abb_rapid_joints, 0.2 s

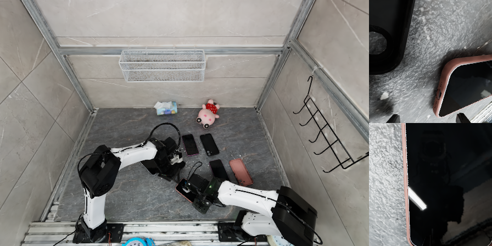R joints 57 72 33 -42 1 4, 115 -136 24, 9 13 -99, 79 -61 -1, 0. L joints -43 115 79 -52 29 -15, 220 -6 34, -32 -36 -88, -40 -79 47, 51. Camera -117 -57 888, 64 -1 -77, -1 -100 0
T_ROB_R: MoveAbsJ [56.9,71.6,33.0,-42.5,0.6,3.8], vmax, fine, tool0;
T_ROB_R: g_MoveTo 0.0;
T_ROB_L: MoveAbsJ [-42.8,115.4,79.1,-52.4,28.8,-14.5], vmax, fine, tool0;
T_ROB_L: g_MoveTo 51.5;

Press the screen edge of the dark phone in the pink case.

T_ROB_R: MoveAbsJ [56.8,73.1,31.3,-42.3,1.3,4.2], vmax, fine, tool0;
T_ROB_L: MoveAbsJ [-43.1,115.3,79.1,-51.7,28.7,-28.7], vmax, fine, tool0;
T_ROB_L: g_MoveTo 88.2;
